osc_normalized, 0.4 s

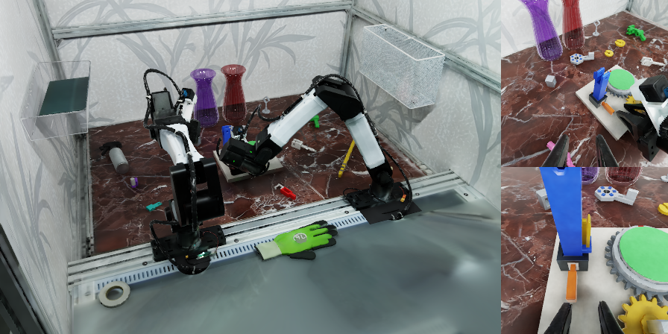R 264 77 58, 86 2 -51, 3 -100 2, 25. L 248 219 219, 70 -54 -47, -61 -79 0, 25. Camera -805 397 861, 76 -26 -60, -32 -95 0

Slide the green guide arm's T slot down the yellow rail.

[0.170, -0.321, 0.218, 0.037, 0.036, -0.051, -0.18, 0.000, 0.000, 0.000, 0.000, 0.000, 0.000, 0.44]
